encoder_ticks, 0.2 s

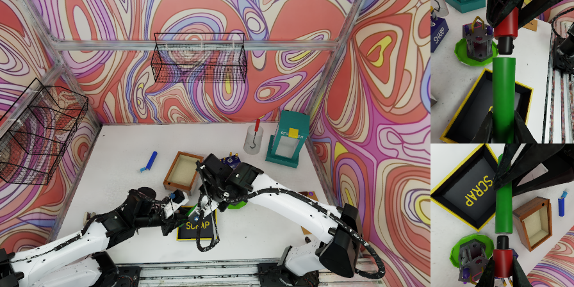R joints 53 82 75 -58 0 -88, 201 -35 196, 25 35 -90, 57 70 43, 20. L joints -46 57 25 -2 25 7, 166 40 134, 23 -82 -52, -92 -36 15, 20. Camera -124 -49 874, 64 -2 -77, -3 -100 0
2656,2977,2903,1393,2047,1048,20,1530,2699,2329,2027,2328,2129,20

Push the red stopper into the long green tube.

2669,2979,2891,1412,2054,1060,0,1530,2699,2329,2027,2328,2129,0
